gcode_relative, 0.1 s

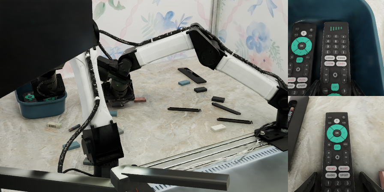R 441 74 14, 68 -20 -71, -28 -96 1, 64. L 510 296 41, 63 -18 -76, -14 -98 12, 44. Camera -829 658 639, 80 -44 -40, -48 -88 1

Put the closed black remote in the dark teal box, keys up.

T1 G91 G1 X0.0 Y0.0 Z0.0 A0.0 B0.0 C0.0 S64.8
T2 G91 G1 X-0.2 Y-0.5 Z0.1 A0.0 B0.0 C0.0 S29.9
